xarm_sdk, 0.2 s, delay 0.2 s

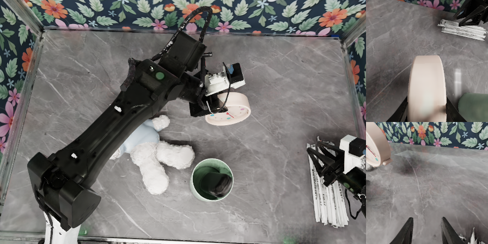R 305 -362 103, 76 55 -35, 53 -83 -16, 37. L 400 -88 189, 2 -74 -67, -98 -13 12, 41. Camera 156 0 762, 31 2 -95, 4 -100 -1
right.set_servo_cartesian([305.4, -362.3, 102.6, -156.1, -67.2, 10.1])
right.set_gripper_position(333)
left.set_servo_cartesian([400.3, -87.8, 188.7, 170.2, -47.1, -75.3])
left.set_gripper_position(369)

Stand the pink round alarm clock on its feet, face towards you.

right.set_servo_cartesian([304.0, -361.0, 101.7, -155.6, -67.1, 9.6])
right.set_gripper_position(341)
left.set_servo_cartesian([381.8, -46.3, 154.0, 177.7, -31.7, -88.2])
left.set_gripper_position(0)
